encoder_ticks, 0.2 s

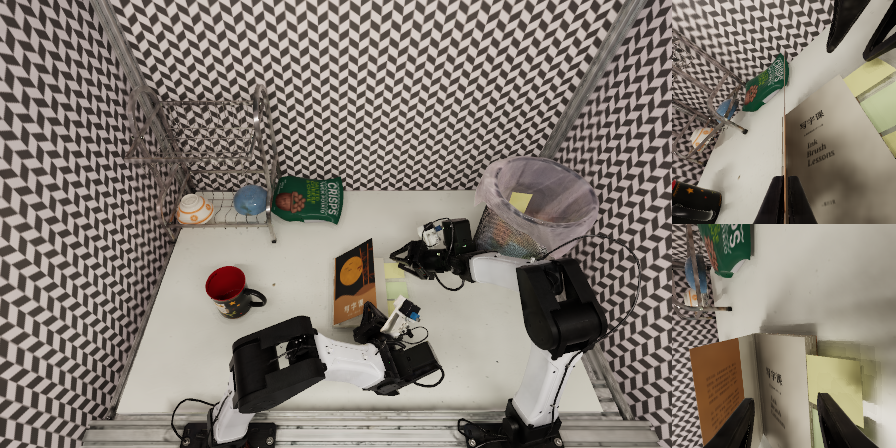R joints 12 110 61 2 -43 44, 416 -97 70, 34 77 -54, -6 -56 -83, 44. L joints -74 114 62 -14 -77 -20, 263 -6 100, 96 19 -21, -1 -72 -69, 2. Camera -115 69 877, 63 1 -77, 0 -100 -1
2189,3301,2741,2075,1558,2553,44,1206,3341,2753,1886,1170,1821,2

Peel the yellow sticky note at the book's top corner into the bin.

2123,3260,2604,2278,1519,2598,52,1221,3239,2656,2018,1224,1782,0
